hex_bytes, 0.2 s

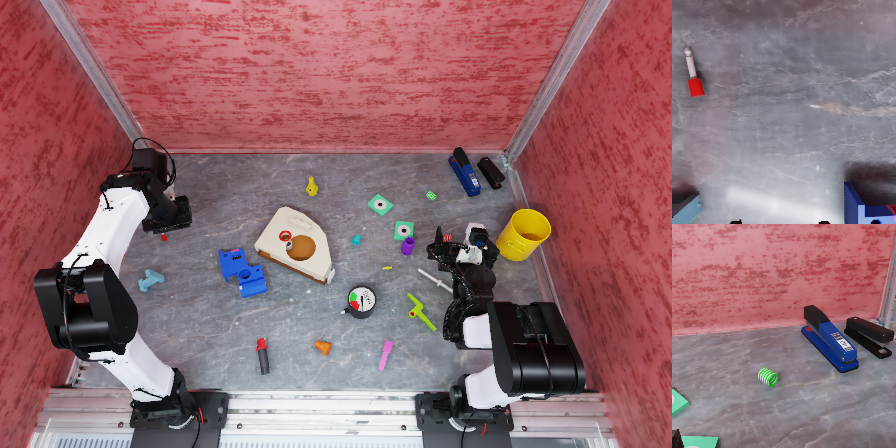R 289 780 448, 11 8 99, 99 4 -12, 95. L -387 782 480, -8 96 27, 97 1 26, 35. Camera 924, -1 85 52, 100 1 0

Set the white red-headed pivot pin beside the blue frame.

80080080080080080001187170988C81B7B7758B15
